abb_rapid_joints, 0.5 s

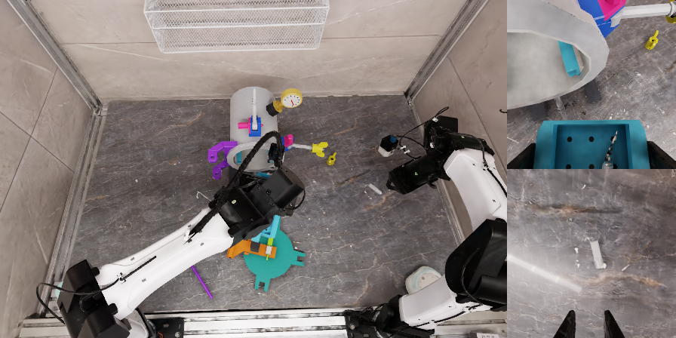R joints -15 101 80 -61 -8 -40, 346 -373 108, 15 12 -98, 43 -90 -4, 24. L joints -54 99 85 -41 -24 -29, 313 -21 196, 62 -20 -76, -31 -95 0, 81. Camera 33 30 838, 45 -2 -89, -4 -100 0
T_ROB_R: MoveAbsJ [-14.5,101.1,79.5,-61.2,-8.3,-40.1], vmax, fine, tool0;
T_ROB_R: g_MoveTo 23.8;
T_ROB_L: MoveAbsJ [-53.9,98.7,85.0,-41.5,-23.9,-29.1], vmax, fine, tool0;
T_ROB_L: g_MoveTo 81.5;

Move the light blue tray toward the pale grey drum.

T_ROB_R: g_MoveTo 24.3;
T_ROB_L: MoveAbsJ [-56.5,110.3,94.9,-39.5,-24.6,-28.1], vmax, fine, tool0;
T_ROB_L: g_MoveTo 71.0;
